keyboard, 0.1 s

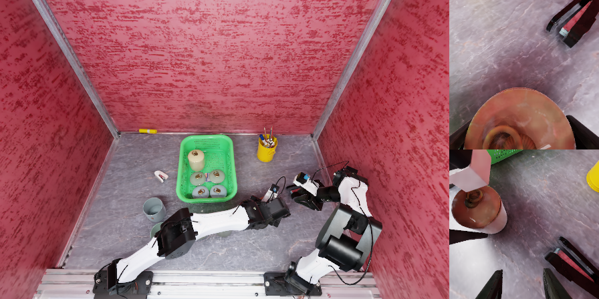R 316 787 386, -56 77 31, 48 0 88, 38. L 187 856 369, 31 76 57, 87 2 -49, 88. Camera 923, 1 78 62, 100 -1 0

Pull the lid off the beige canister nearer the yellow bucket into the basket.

R> a10 w2 q4 x1 L> f3 i3 l2
